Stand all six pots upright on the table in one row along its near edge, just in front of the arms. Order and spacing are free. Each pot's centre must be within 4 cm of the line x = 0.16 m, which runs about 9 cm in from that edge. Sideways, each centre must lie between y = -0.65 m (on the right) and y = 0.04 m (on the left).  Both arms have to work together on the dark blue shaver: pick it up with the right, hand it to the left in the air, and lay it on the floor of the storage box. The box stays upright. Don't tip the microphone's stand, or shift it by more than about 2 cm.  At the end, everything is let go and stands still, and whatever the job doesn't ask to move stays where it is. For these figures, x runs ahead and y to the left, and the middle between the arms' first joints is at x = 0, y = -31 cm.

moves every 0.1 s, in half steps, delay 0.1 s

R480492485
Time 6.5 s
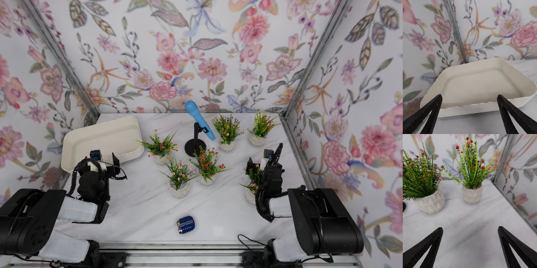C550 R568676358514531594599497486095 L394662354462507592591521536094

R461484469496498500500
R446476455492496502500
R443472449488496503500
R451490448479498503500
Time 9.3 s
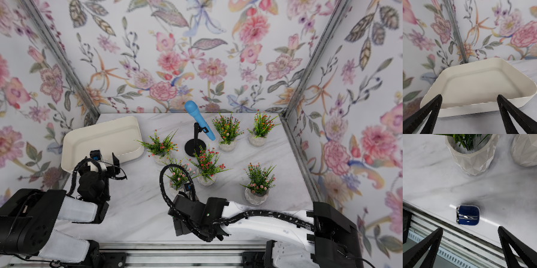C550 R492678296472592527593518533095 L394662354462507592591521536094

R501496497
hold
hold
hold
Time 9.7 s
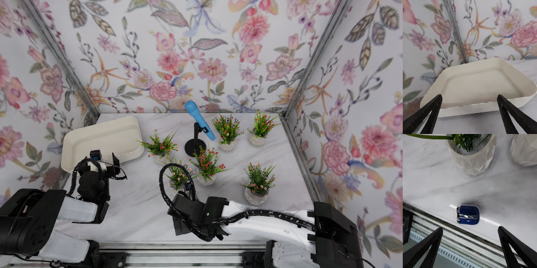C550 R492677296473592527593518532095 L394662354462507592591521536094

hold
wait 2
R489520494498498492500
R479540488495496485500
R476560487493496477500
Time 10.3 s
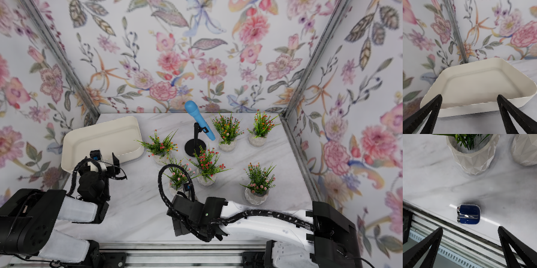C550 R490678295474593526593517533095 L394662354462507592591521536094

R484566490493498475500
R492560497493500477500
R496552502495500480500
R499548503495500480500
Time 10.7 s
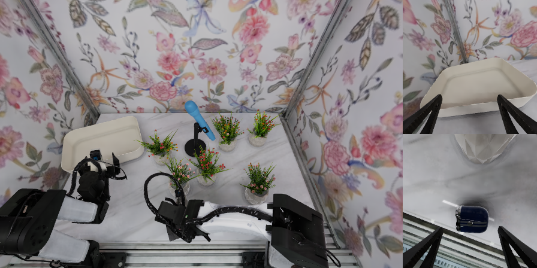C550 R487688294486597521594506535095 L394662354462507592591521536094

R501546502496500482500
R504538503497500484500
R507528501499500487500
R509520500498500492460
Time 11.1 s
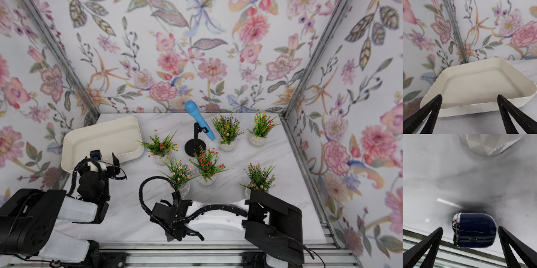C550 R486695294494598519594499534095 L394662354462507592591521536094

R509516500499500494460
R509514500499500494460
R509516500498500492460
R509500500499500494460
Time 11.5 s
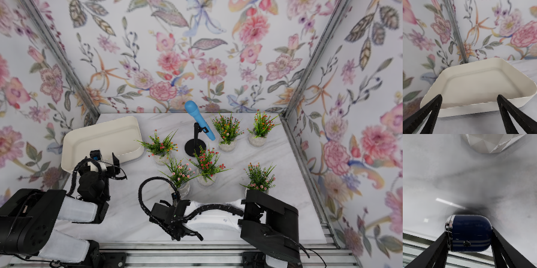C550 R485696294495598519594498534063 L394662354462507592591521536094

R511482499499500494460
R513444499500500496490
R511410499502500499490
R509392500
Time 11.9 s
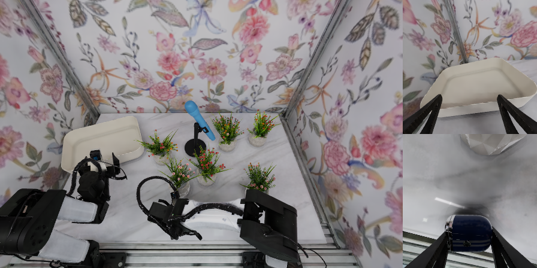C550 R485693294497598518594497534063 L394662354462507592591521536094

R513390500502500504490
R519428498
R525466497
R525490497499500494490
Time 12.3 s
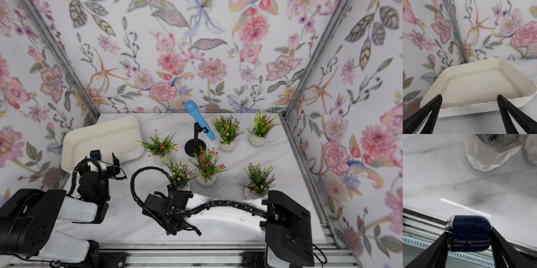C550 R483679295493598519594500534063 L394662354462507592591521536094

R519492498
R513492500
R512492501
R509492500
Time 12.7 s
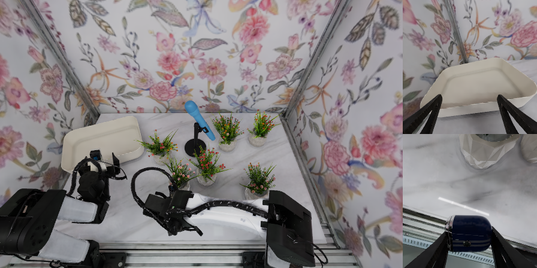C550 R485678294495598519594498534063 L394662354462507592591521536094

R507494501
R507498501
R505504502
R505506502
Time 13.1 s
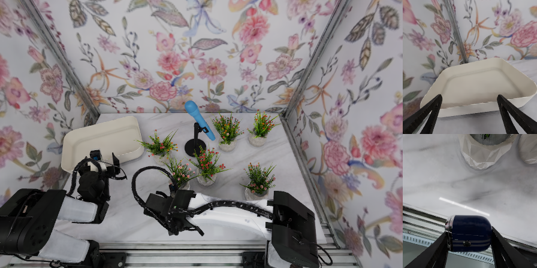C550 R486677294494598519594499534063 L394662354462507592591521536094

R503504501
hold
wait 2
R494502505495510509490 L522494505502512490500
R488502508489518518490 L544486510505524482500
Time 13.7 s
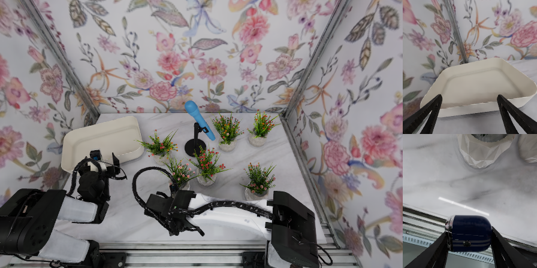C550 R486677294495598519594499534063 L395663354462507592591521536094

R478498510480532533490 L577474515509542467500
R467490515474542548490 L602462516510556456500
R454480519469548556490 L620460512509564447500
R443474520465548563490 L629462506504568443500
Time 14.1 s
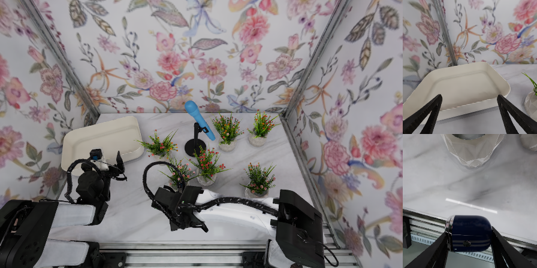C550 R487678296486598512597511520063 L404658355480507598598507520094

R434466524463546568490 L634468495500572443500
R430458526462544569490 L633468486495572443500
R428444534461540573490 L632462476493574443500
R424432540462538575490 L631454469493576443500
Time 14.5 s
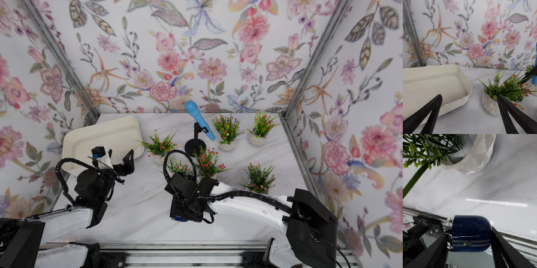C550 R482676300462593504592538492063 L422653355514506599597481487094

R424418549461534578490 L629448459492576444500
R424406555460530580490 L627446451492578446500
R427390565461524582490 L622442441491580449500
R433380573463520586490 L617438434491580453500
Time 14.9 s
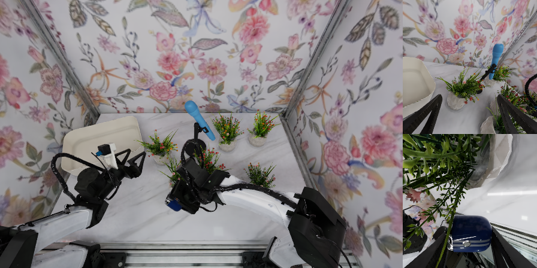C550 R476669309436577500572559464063 L440648350549502587579456457094

R442366584464510588490 L606436428494580459500
R451360594465504589490 L598440426494578463500
R467366599468494583490 L575452434495564471500
R478364599475486578490 L558458444497552479500
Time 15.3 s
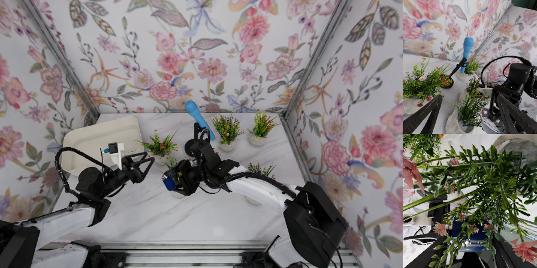C550 R472656324413549500540571442063 L455643341576494565549439437094

R487372577487480566490 L535462462502534486500
R494388554497476554490 L520468477505520491500
R492420521503478539490 L512476488505512496500
R490444502506480526490 L507480492505508496500
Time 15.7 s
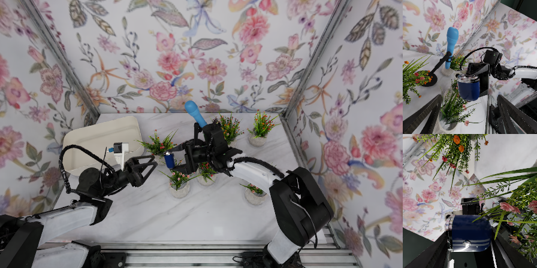C550 R472644338403524496520572434063 L460640336585490552534435432094

R489462496506484517490 L505482496505506497500
R490470498509488514490 L505484497505504497500
R492474502508490512490 L504486498
R491474504510490511490 L502492499
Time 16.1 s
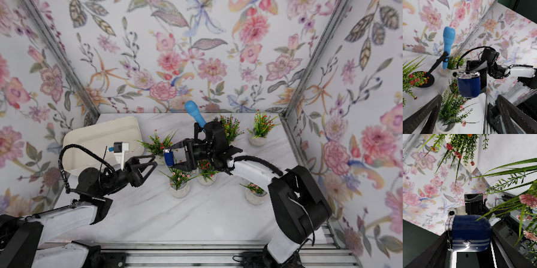C550 R471641338402519492519573434063 L461638335586489550531435431094

R494478505509492509490
R495484504507496506490
R501492502
R501498502
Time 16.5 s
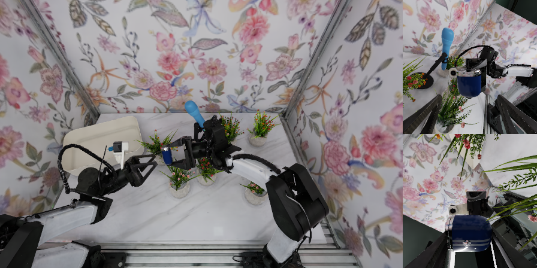C550 R470638338402515489519575437063 L461637335586488549531436430094

hold
hold
hold
L518500509498504501500
R502502504 L534498517498510501500
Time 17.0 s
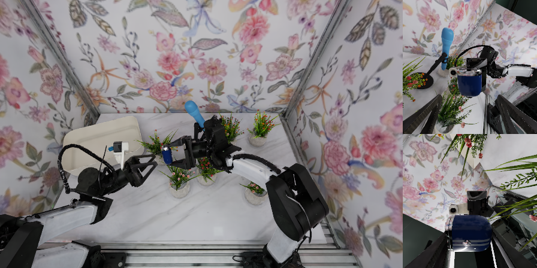C550 R470638338402515489519576437063 L461637335586488549531436430094

L549498524498514501500
L551500525498514501500
L548500522498512501500
L544496519500510500500
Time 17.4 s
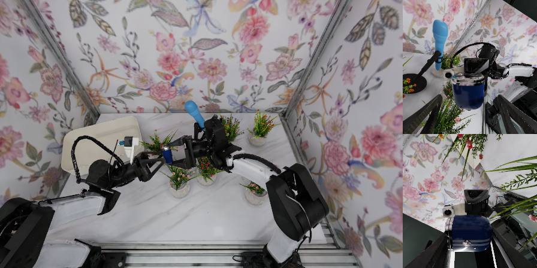C550 R470638338402515489518576437063 L469637338590489542525435428094

L528498513500506500460
L515502508500502500460
L503504505498500501460
L503500501500502500460
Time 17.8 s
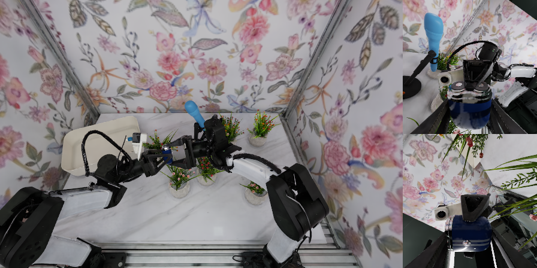C550 R470637338402515489519576438063 L474637341591489539523435428057

R499504503 L503500501500502500460
L503500501500502500460
hold
hold
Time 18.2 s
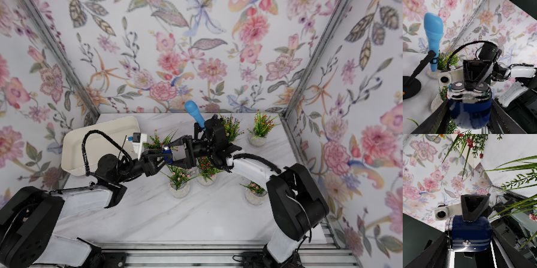C550 R471637338402515489518576438063 L474637341591489539523435428057

hold
hold
R500502500500502500532
R503502501500502500532
R507502501500502500528
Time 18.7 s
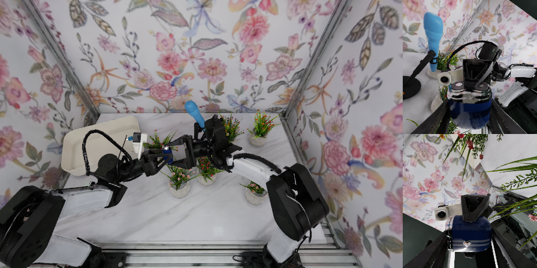C550 R471637339402515490518576437080 L474637341592489538522435428057

R512500497498500501500
R529496495498504501500
R547494498499508503500
R567490497499512503500
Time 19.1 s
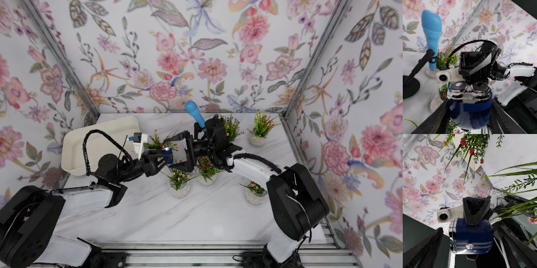C550 R472638340402516493517576437094 L474637340592489537522435427056

R575480496502514504500
R553476491504508505500
R529482486
R510492484
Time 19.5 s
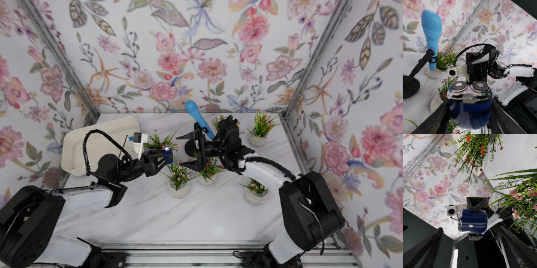C550 R481637342401516501511576436094 L474637340592489537522435427056

R508498483
R508498483
R508498483
R507496486
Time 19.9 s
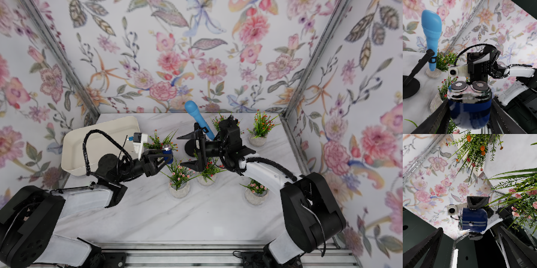C550 R481637342401516501511576436094 L474637340592489537522435427056

R504490489
R503488492
R502494495
hold
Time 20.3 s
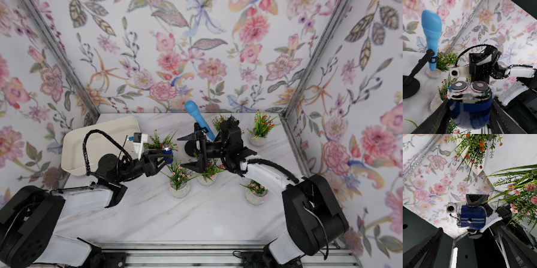C550 R482636340401515500511577437094 L474637340592489537522435427056

hold
hold
hold
hold
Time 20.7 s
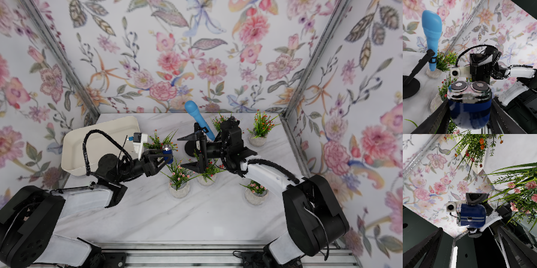C550 R482636340401514500511577437094 L474637341592489538522435428056

R519500509501504497500 L482502495
R541498516502508495500 L465504492500498500490
R556506531509522481500 L457508507495492504490
R560516538513532467500 L456512523490486507490
R562532544521538450492 L456520547484480512490
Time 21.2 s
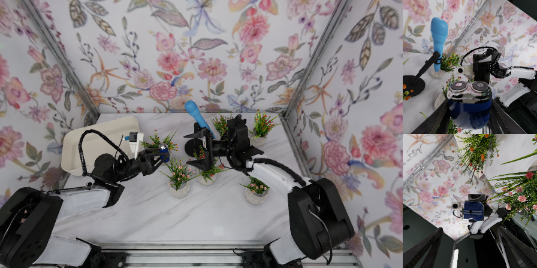C550 R489636343402518507510577437094 L470637342590489541525434429056

R569542549524542438492 L455530570477474517490
R586556546525540426490 L444536592471466523490
R597566538524536418495 L435542601466462527490
R607572531521526413493 L425554595462460531490
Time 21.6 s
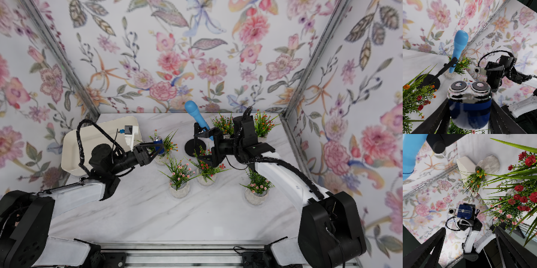C550 R498639349412539528518581444083 L463638354584499554538430439056

R615574524518520407495 L418566589458458533490
R621574518517510404492 L411578575453460537490
R624572515514504403495 L405586566450462539490
R628568513509498401493 L395592554447464542490
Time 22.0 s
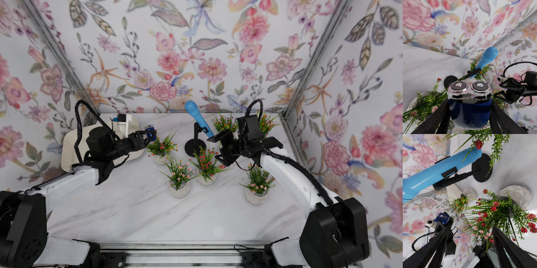C550 R513648353437566541544574448074 L451641369569519569559429461056

R628568515504492401495 L389594541445464543490
R629570517498486402493 L380596523442468547490
R631572516493484400495 L374596510441470548490
R632566513489478401500 L363596496437474549490
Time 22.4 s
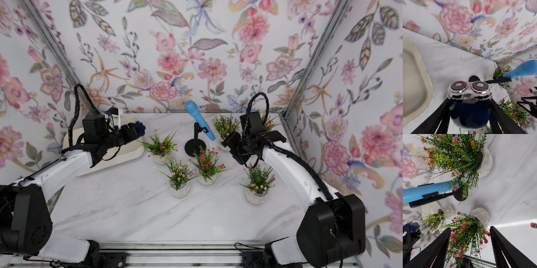C550 R530656356468584544572552454066 L433648379548546575577438489056

R630558514485476401500 L357598483433476549490
R626548514481474407500 L347600466426480550490
R619542513478474411500 L341602453422484550490
R598532507479476426500 L340608436418490547490
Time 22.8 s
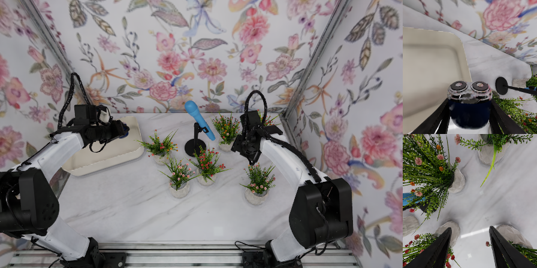C550 R546664360501592539591516461065 L410657382522573564589458516056

R579522503479480441500 L341610424415494544490
R555510499483486459500 L358620418418500536490
R535504499487492473500 L374622420422502528490
R524504495491496480500 L416626433438506518490
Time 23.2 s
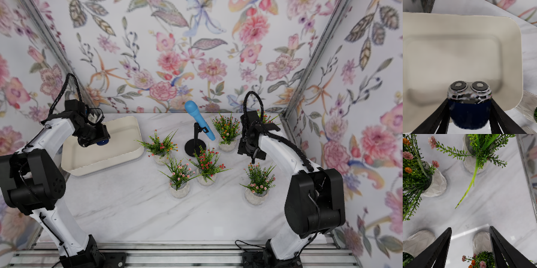C550 R556667361519592535595492469065 L384670379500593538594487532056

R517506494491498485500 L449624453454506510490
R515506495491498486500 L479606470470506503490
R513508494490500489500 L492588484482506500490
R511508495491500491500 L497570488488504499490
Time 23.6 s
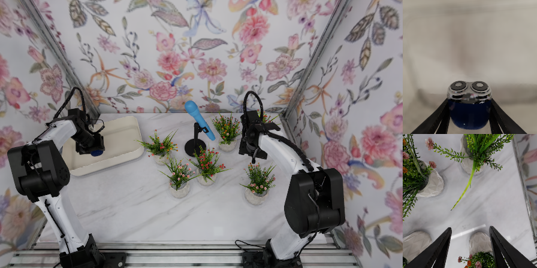C550 R557666361522591534595488470065 L375686375494598520594499533056

R507504497495500494500 L500564487488504499490
R503502496 L503552483488502497490
L505544478487502495490
L506538475487502495490
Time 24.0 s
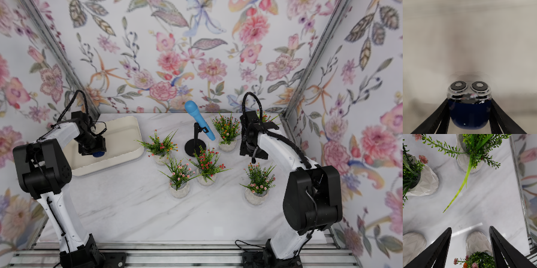C550 R559667360526592531594484471065 L374691377493598520595500532056

L507532472487502495490
L509532472487502495490
L509532472486502493490
L508530474487500495490
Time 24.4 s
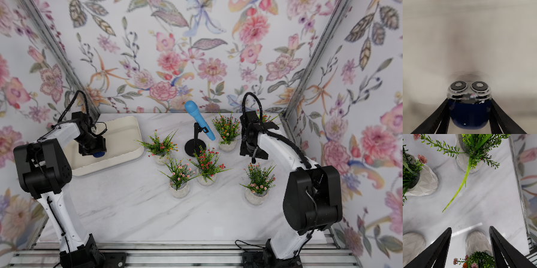C550 R559667360526592531594483471065 L374692377493598520595500531056

L508522479489500496490
L506512484492500497490
L505502491
hold
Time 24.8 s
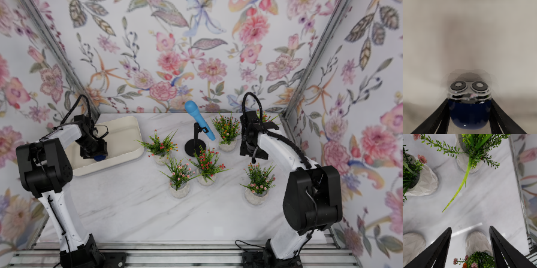C550 R559667360526592531594483471065 L375695374495599515595500531056

hold
hold
L499498503
L497498504
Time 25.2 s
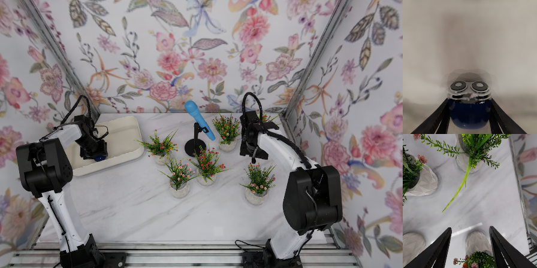C550 R559667360526591531594483470065 L375695373495599514595500531056

L499498503
L499498503
L499498503
L499498503
L499498503
R488500526501498502500 L498496505502500499529
R478500552503496501500 L498494505503500501529
R461504587505494502500 L498492505503500501525
R451512603505492502500 L498492505
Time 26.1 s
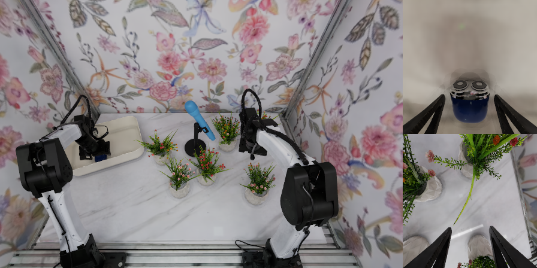C550 R557666366525591533594485470065 L375695374495599514595500531084

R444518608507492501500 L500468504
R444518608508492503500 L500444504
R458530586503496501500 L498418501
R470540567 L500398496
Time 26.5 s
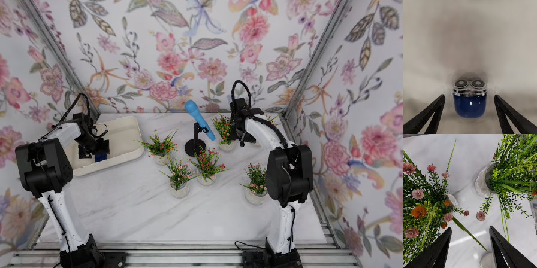C550 R550669385523589539595487473065 L375692375495599515595500531084

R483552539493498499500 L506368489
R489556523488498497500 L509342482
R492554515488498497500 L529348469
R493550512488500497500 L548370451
